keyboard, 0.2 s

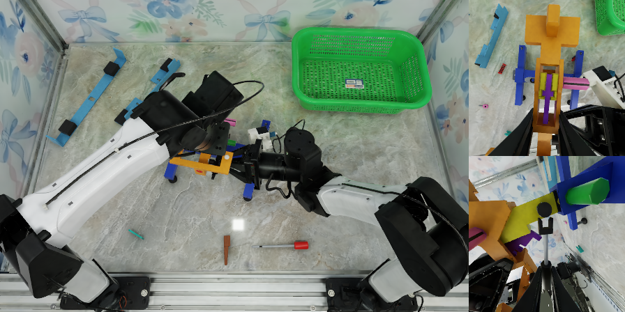R -33 680 276, -97 18 18, 10 93 -36, 14. L -62 631 313, 8 92 39, 98 0 -19, 33. Camera 844, -1 92 39, 100 1 0

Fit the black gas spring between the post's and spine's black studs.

R> x14 L> x33
